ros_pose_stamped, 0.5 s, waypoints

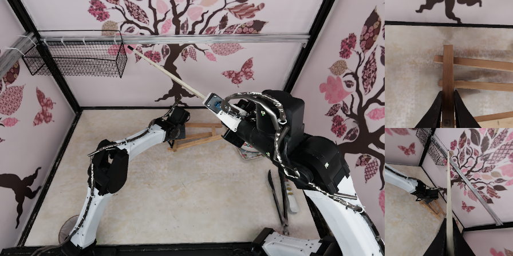R 248 -143 492, 84 43 -32, 53 -58 62, 8. L 505 8 91, 62 -1 -78, 0 -100 2, 20. Camera -126 -52 873, 64 -2 -77, -3 -100 1
right_pose: {position: {x: 0.2478, y: -0.1426, z: 0.4923}, orientation: {x: 0.675, y: 0.454, z: 0.578, w: 0.071}}
right_gripper: {position: 0.0079}
left_pose: {position: {x: 0.5055, y: 0.0081, z: 0.0908}, orientation: {x: 0.944, y: 0.005, z: 0.331, w: 0.008}}
left_gripper: {position: 0.0199}

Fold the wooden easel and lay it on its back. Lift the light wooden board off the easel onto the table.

right_pose: {position: {x: 0.2539, y: -0.1381, z: 0.4885}, orientation: {x: 0.633, y: 0.498, z: 0.589, w: 0.065}}
right_gripper: {position: 0.0000}
left_pose: {position: {x: 0.5133, y: -0.0032, z: 0.0547}, orientation: {x: 0.937, y: 0.003, z: 0.348, w: 0.011}}
left_gripper: {position: 0.0000}
